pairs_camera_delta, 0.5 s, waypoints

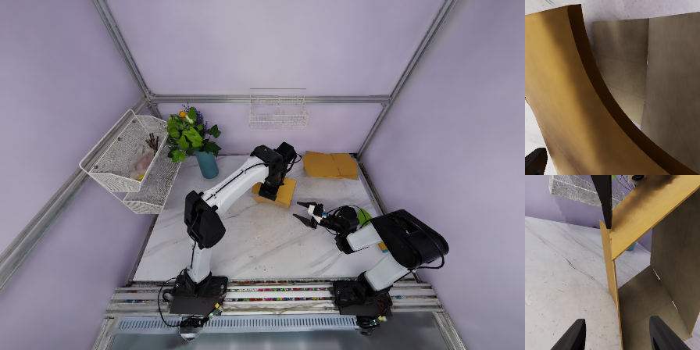R 151 146 734, -90 -31 30, 39 -88 28, 46. L 48 52 726, 10 40 91, 39 -86 33, 88. Camera 798, 1 -63 -78

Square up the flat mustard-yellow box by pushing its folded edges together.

R: position x=-1 y=+9 z=+6 rotation rx=+1.5 ry=+1.0 rz=-0.8 grip=-1 | L: position x=-3 y=+0 z=-3 rotation rx=-0.3 ry=+0.2 rz=-0.1
